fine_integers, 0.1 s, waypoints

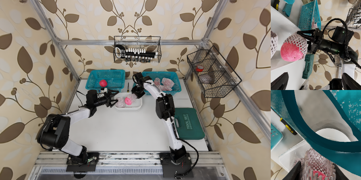R 466 -37 80, 12 36 -92, -63 -69 -35, 50. L 375 96 192, 49 -84 -22, 13 -18 97, 93. Camera -126 -47 890, 63 1 -78, 0 -100 -1
46558,-3744,8029,-25751,9618,181,4988,37468,9608,19194,17447,4868,3614,9332

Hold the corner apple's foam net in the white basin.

46528,-3169,8282,-25726,9226,135,3934,37472,9628,19238,17415,4824,3633,9400
